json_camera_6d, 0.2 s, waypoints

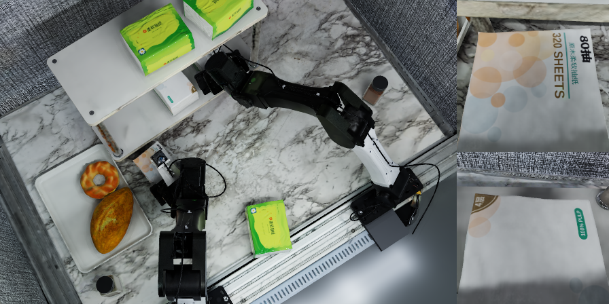R -41 -242 1505, -38 -45 81, 84 -54 10, 89. L -172 65 1478, -50 -30 81, 74 -63 23, 82. Camera 1465, 0 -29 -96
{"right": {"position": [-0.041, -0.242, 1.505], "rotation": [-0.392, -0.714, -0.580, 0.837, -0.538, 0.096], "gripper": 0.089}, "left": {"position": [-0.172, 0.065, 1.478], "rotation": [-0.439, -0.721, -0.536, 0.744, -0.627, 0.233], "gripper": 0.082}}

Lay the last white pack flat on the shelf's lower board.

{"right": {"position": [-0.031, -0.229, 1.484], "rotation": [-0.401, -0.711, -0.577, 0.827, -0.553, 0.106], "gripper": 0.090}, "left": {"position": [-0.168, 0.062, 1.482], "rotation": [-0.452, -0.714, -0.535, 0.756, -0.625, 0.196], "gripper": 0.067}}
